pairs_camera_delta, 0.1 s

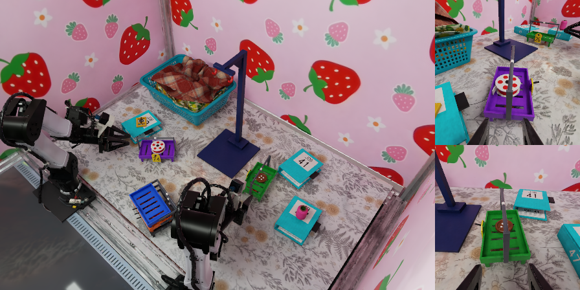R 83 160 1101, 57 -46 68, 81 44 -38, 48. L -336 -20 1259, 98 9 19, 6 75 -66, 35. Camera 1025, -1 -65 -76

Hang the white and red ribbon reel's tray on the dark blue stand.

R: position x=+1 y=-5 z=+0 rotation rx=+0.5 ry=+0.2 rz=-0.2 grip=+1 | L: position x=+0 y=+0 z=+0 rotation rx=+0.1 ry=+0.0 rz=+0.0 grip=+1
